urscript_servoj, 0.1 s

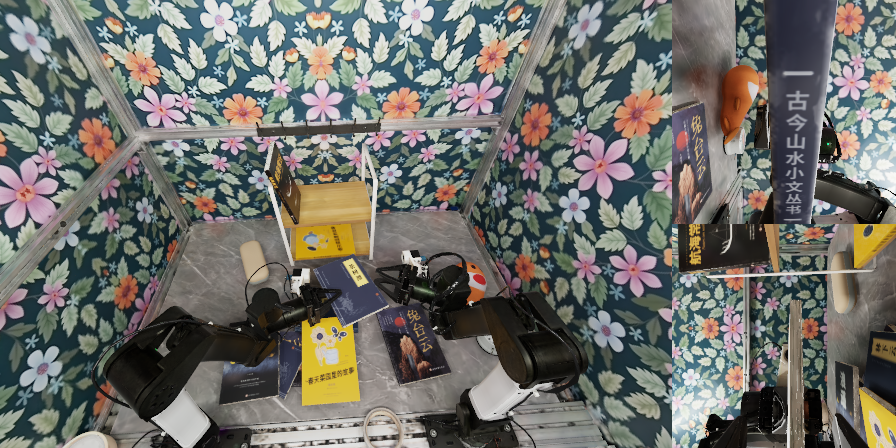R joints 4 93 24 71 -62 91, 321 -132 181, 41 91 1, 2 0 -100, 49. L joints -36 96 28 68 33 -91, 279 -12 177, 36 -93 -1, 2 -1 100, 9. Camera -99 0 821, 70 -3 -71, -6 -100 -2
servoj([0.0776, 1.6184, 0.4218, 1.2373, -1.0745, 1.5811]) # right
rq_move(121) # right
servoj([-0.6288, 1.6756, 0.4946, 1.1949, 0.5687, -1.5904]) # left
rq_move(232) # left

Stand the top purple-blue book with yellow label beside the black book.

servoj([0.0476, 1.6095, 0.3972, 1.2485, -1.0923, 1.5991]) # right
rq_move(119) # right
servoj([-0.6264, 1.6773, 0.4957, 1.2087, 0.5754, -1.5851]) # left
rq_move(255) # left
